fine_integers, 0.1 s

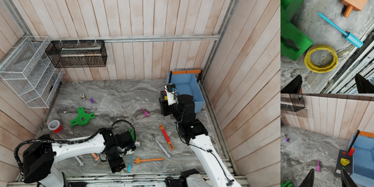R 346 -211 293, 88 32 -34, 34 -94 0, 47. L 118 52 55, -9 2 -100, -90 -44 7, 90. Camera -115 -96 903, 63 1 -78, -2 -100 -3
34603,-21100,29304,-23892,-4195,-16742,4664,11772,5187,5530,26350,-16458,-1403,9044

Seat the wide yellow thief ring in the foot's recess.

34605,-21099,29318,-23890,-4194,-16746,4704,12870,5142,5697,27198,-15837,-126,9140
